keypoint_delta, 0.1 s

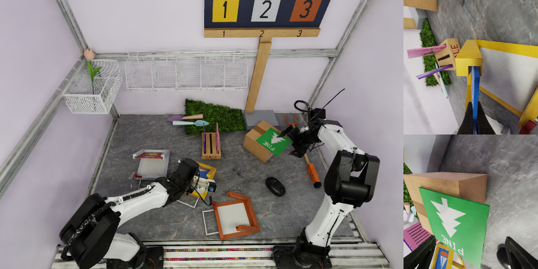R 390 757 562, -33 87 37, 59 50 -64, 91. L -36 775 420, 26 70 67, -26 72 -64, 3. Camera 877, 0 77 63, 100 0 0

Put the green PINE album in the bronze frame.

R499501499501502500501501499 L502511506502497502500504496
